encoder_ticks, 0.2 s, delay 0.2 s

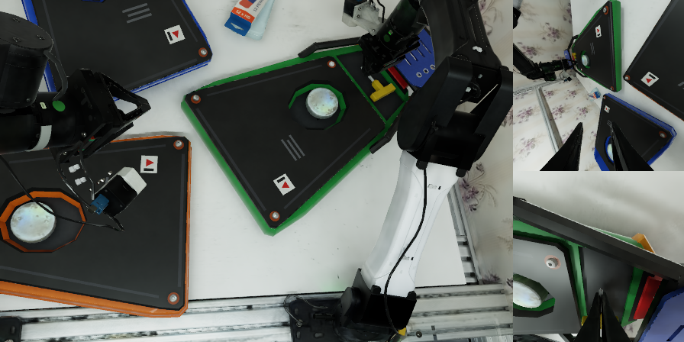R joints -11 140 129 -81 -1 -41, 457 -389 69, -1 3 -100, 50 -87 -3, 4. L joints -37 71 61 -30 18 112, 256 40 233, 40 -69 -60, -17 59 -79, 35. Camera -11 -5 735, 35 -20 -92, -7 -98 19
1928,3636,3516,1123,2032,1582,4,1626,2855,2738,1712,2252,3323,35

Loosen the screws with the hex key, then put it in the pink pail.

1967,3635,3639,1005,1959,1720,0,1626,2855,2738,1712,2252,3323,34
